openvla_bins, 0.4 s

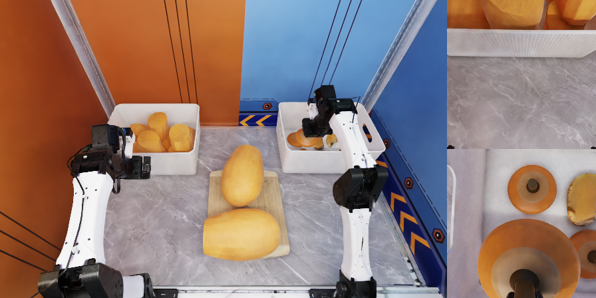R 340 -60 967, -1 26 97, 100 -3 2, 14. L -283 61 774, 0 11 99, 100 0 0, 93. Camera 873, -1 -65 -76

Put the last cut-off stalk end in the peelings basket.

129 147 155 118 130 130 0 128 128 128 128 128 128 255
